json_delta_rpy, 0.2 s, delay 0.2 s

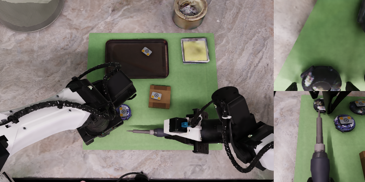R 164 -70 46, 7 83 -56, 100 -4 7, 18. L 180 104 20, 0 0 -100, 53 -85 0, 60. Camera 0 5 859, 32 1 -95, 0 -100 -1

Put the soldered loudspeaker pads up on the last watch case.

{"right": {"position": {"x": -3.2, "y": -1.4, "z": -9.3}, "rotation": {"roll": -1.2, "pitch": 1.5, "yaw": 0.0}, "grip": 0.00}, "left": {"position": {"x": 5.0, "y": -6.1, "z": 19.8}, "rotation": {"roll": -2.8, "pitch": -2.9, "yaw": -0.6}, "grip": 0.64}}
